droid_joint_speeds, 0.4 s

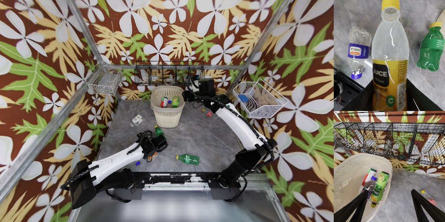R joints 26 100 109 -37 5 7, 464 -88 354, 82 30 -48, 31 -95 -6, 89. L joints -52 71 50 -65 -24 -90, 177 190 102, 34 21 -92, 61 -79 5, 54. Camera -48 64 797, 63 0 -78, 0 -100 0

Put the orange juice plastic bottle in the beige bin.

[-0.28, 0.16, 0.32, -0.43, -0.21, -0.30, 0.02, 0.07, 0.01, 0.53, -0.33, -0.01, 0.29, 0.86]
